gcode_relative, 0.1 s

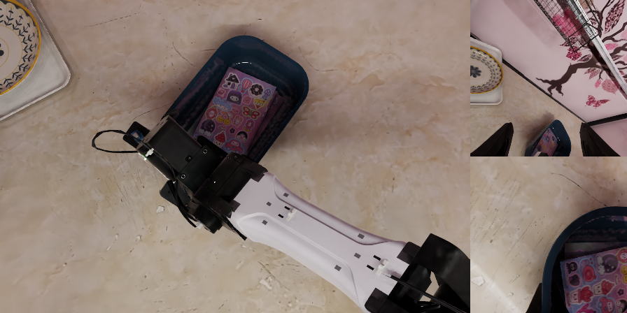R 362 61 38, 39 24 -89, 77 -62 17, 3. L 368 285 323, 96 -14 -25, 9 -69 72, 68. Camera 158 -3 761, 29 -1 -96, -6 -100 0

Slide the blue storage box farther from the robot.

T1 G91 G1 X0.0 Y0.0 Z0.0 A0.0 B0.0 C0.0 S0.0
T2 G91 G1 X0.0 Y0.0 Z0.0 A0.0 B0.0 C0.0 S67.3
